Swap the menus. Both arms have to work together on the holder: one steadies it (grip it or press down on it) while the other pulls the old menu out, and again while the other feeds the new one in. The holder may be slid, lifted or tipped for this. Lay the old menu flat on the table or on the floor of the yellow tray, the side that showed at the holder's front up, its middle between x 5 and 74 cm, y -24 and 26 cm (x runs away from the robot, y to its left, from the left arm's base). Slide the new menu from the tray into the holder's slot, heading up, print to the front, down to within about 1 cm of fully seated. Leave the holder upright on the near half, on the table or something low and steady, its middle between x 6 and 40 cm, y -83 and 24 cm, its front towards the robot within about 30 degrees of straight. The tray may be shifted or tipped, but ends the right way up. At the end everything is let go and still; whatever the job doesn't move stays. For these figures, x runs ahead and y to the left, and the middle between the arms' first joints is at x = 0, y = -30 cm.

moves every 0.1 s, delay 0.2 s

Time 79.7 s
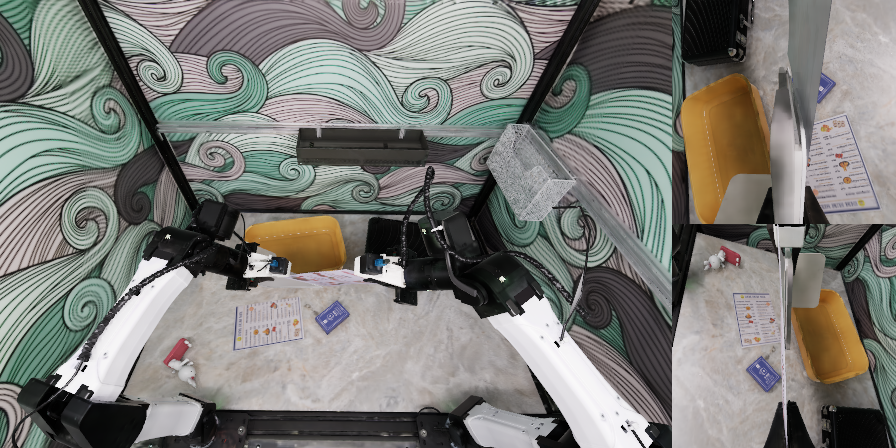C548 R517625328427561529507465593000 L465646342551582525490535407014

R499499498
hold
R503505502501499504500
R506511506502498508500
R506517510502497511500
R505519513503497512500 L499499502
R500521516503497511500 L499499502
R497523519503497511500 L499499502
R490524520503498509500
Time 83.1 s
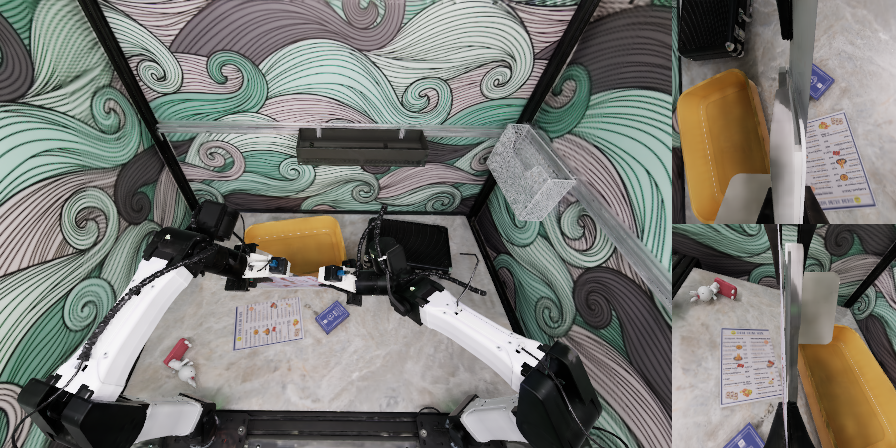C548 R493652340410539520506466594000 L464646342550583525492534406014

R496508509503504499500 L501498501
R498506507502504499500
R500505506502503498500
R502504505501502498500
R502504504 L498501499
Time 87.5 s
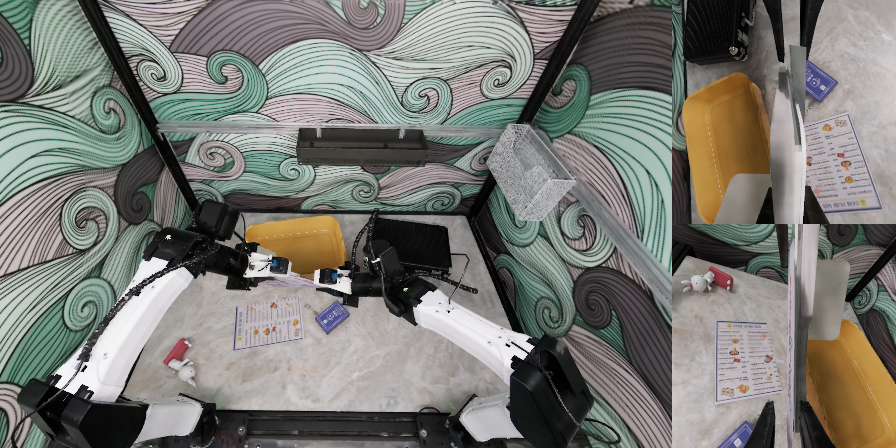C548 R491656342412542522506464593021 L464646342551582527491536407014

R561466489502504502508
R568467488502506501500
R571477488500510499500 L502495500495500493490
R572486489497513498500 L504490500491500487490
R573490491495515497500 L514488497487500481490
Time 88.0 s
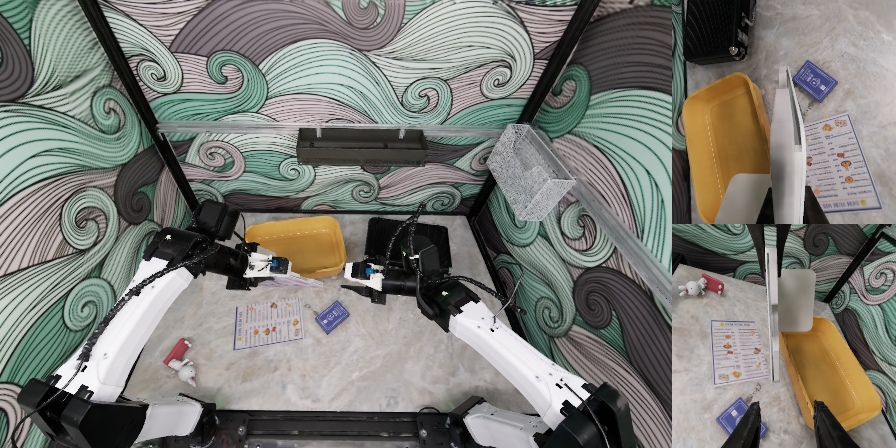C548 R510643340412537531515460591036 L465646342551582527491536407014

R573490492495516498500 L522493494483501478490
R572489491495516498500 L533499488480503476490
R571483491497515499500 L540499486479503474490
R569477489498514499500 L548501485479503474490
R568476488499514500500 L555504483479503473490
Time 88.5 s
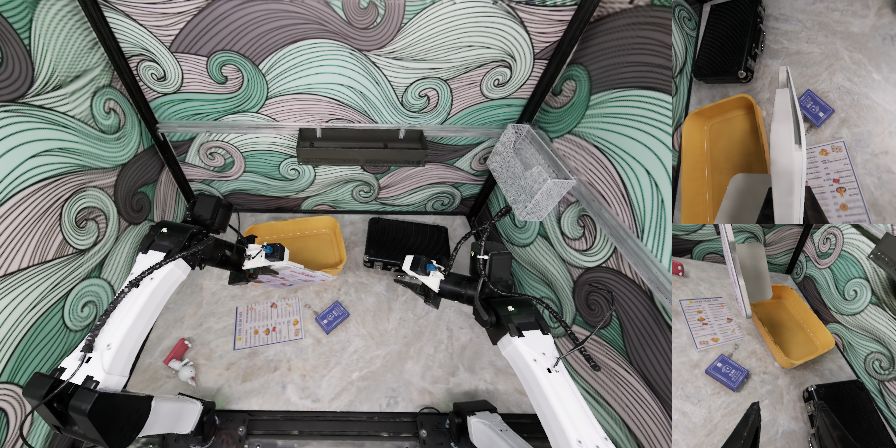C548 R541637340424539553539462584036 L469641343565573521499528404014

R558479486499511500500 L560507482478503473490
R549484487498508501500 L560506483479502472490
R532489487498504501500 L561502483481501472490
R521492489498502502500 L561499483483501471490
R507495490 L561498484484501470490
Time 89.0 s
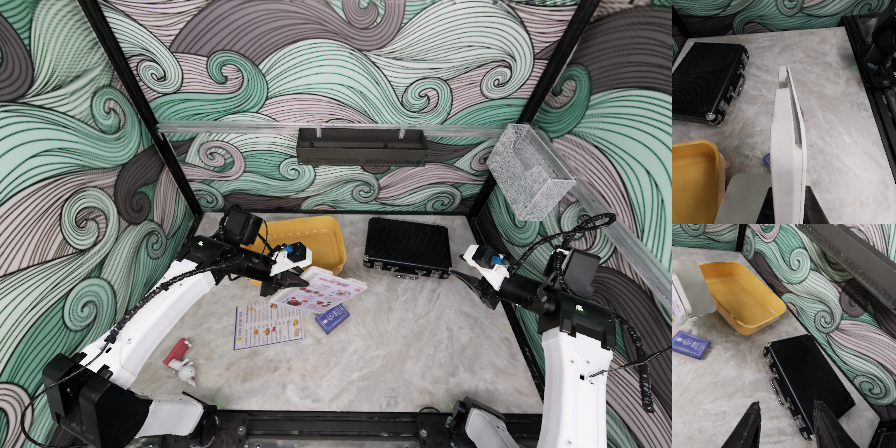C548 R570628339441539571558460571036 L488646337582557505503505400014

R499493491 L560498485485502470490
R496493492 L557500486486502470490
R497494494 L554500488487502470490
R498494495 L548507490487502471490
R498493496 L542512491487501472490
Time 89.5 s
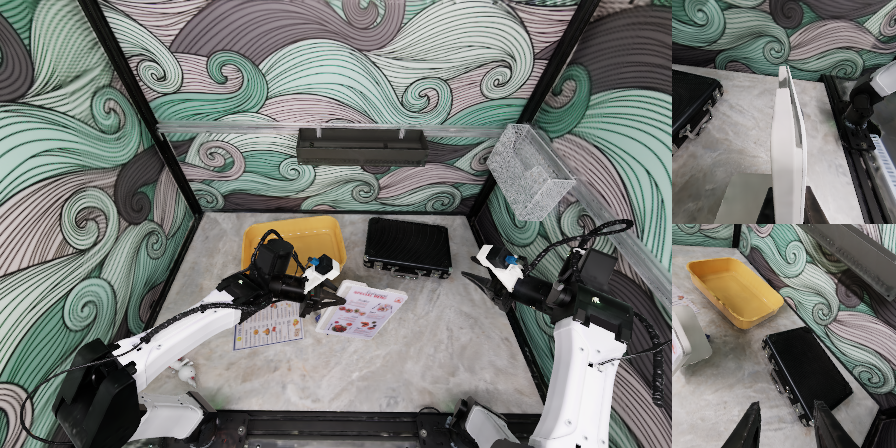C548 R574628338441540570560463571036 L510653330595533498503484401014

R499494497 L531520493491500476490
R499496498 L524525495495499479490
L513524498499499483490
L505522500502498487490
L499510499504499490490
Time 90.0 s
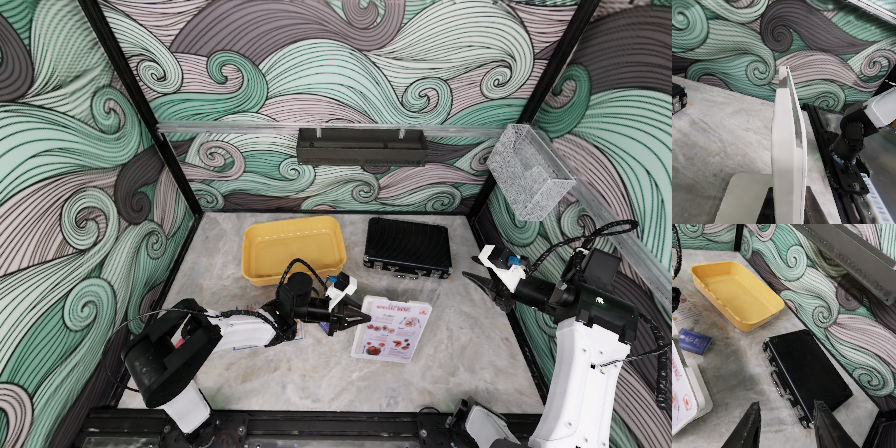C548 R574627337440539570559463571036 L525668326599511492497466406014

L497509498503499493490
L497507497502499496490
L497508497501499497490
L496507497500499498515
L497507497500499498515
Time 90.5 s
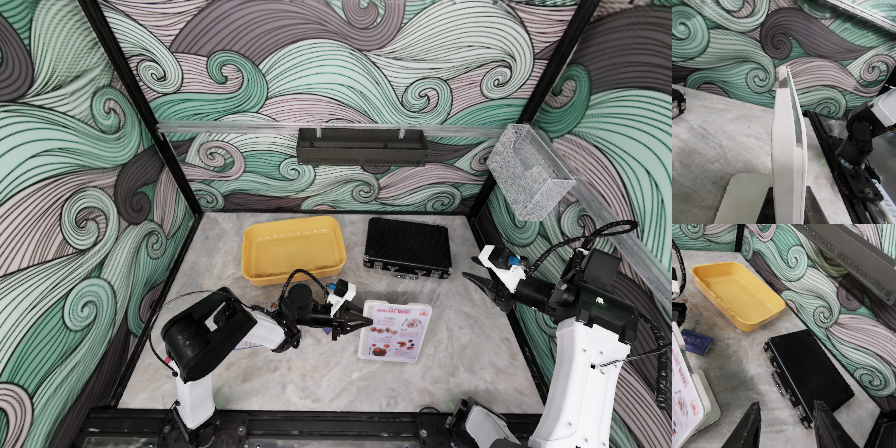C548 R574627337440539570559463572036 L526673327600503493494469405014

L497508497499499499513
L496516497496499503500
L497522497494499505500
L497524497493499506500
L497524497493499506523
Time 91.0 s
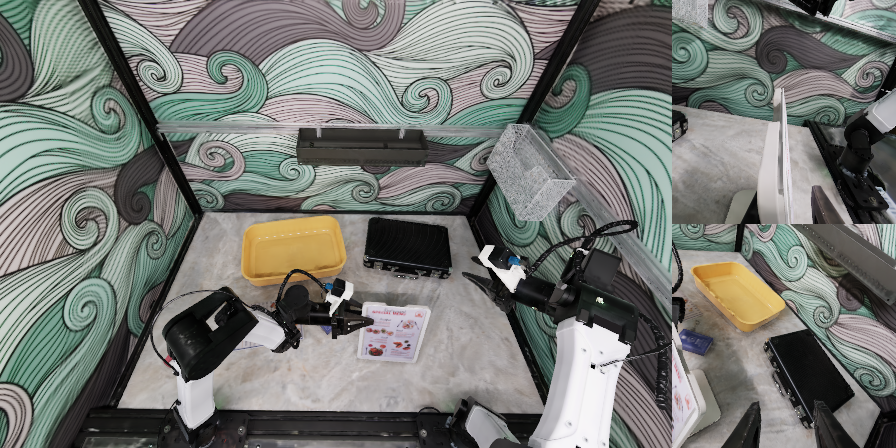C548 R574627337440539570559463572036 L526668327600496493493476403027

L498521497494500505523
L499514499495500504512
L500508499497500502500
L500504499
L500503499
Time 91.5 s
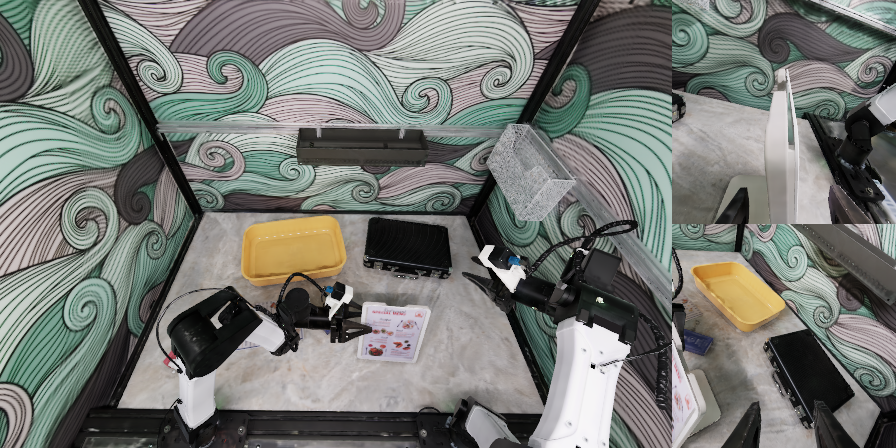C548 R574627337440539570559463572036 L525673326600500493494471405049

L492502500500500501505
L485501501500500500505
L471498503
L461491504
L456475502504496497500
